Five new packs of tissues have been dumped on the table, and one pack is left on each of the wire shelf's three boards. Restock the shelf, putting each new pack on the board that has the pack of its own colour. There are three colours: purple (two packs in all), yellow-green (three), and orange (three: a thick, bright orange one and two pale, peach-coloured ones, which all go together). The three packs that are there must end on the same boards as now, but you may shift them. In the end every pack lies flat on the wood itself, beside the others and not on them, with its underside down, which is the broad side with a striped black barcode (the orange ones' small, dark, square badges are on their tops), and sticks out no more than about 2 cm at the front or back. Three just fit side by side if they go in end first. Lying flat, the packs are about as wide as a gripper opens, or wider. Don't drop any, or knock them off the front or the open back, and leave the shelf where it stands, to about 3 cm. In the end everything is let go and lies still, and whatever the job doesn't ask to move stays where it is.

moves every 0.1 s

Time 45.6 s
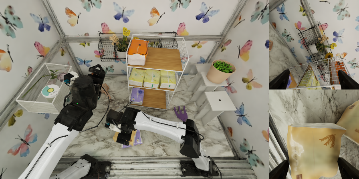C551 R485672304486599504521499598090 L453596354491514599541410516089

R488497506500502507500
R493498504499502504500
R496499503499502503500
R497499503498502502500
R498499502499502502500
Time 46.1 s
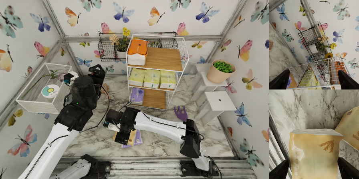C551 R483672305483598504522500598090 L453596354491514599541410516089

hold
R499499502
hold
hold
hold
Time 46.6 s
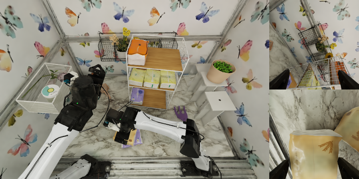C551 R483672305482598504523501597090 L453596354491514599541410516089

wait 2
R501501501
hold
R501502502
R502502502
R502507501
R501512500
R500515500
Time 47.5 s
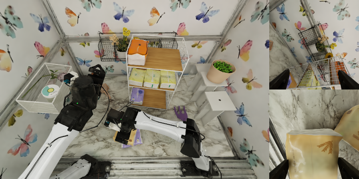C551 R484674306482598504524501597090 L453596354491514599541410516089

R498516500
R498516501
R497516501
R498511501
R498507501
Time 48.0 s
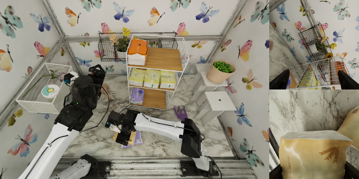C551 R483679306482598504524501597090 L453596354491514599541410517089

R499505501
R499504500
R500504500
R500504500
R500504500
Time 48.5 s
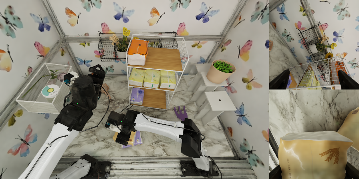C551 R483679306481598504524501597090 L453596354491514599541410517089

R500503500
R501503500
R501502500
R501502500
hold
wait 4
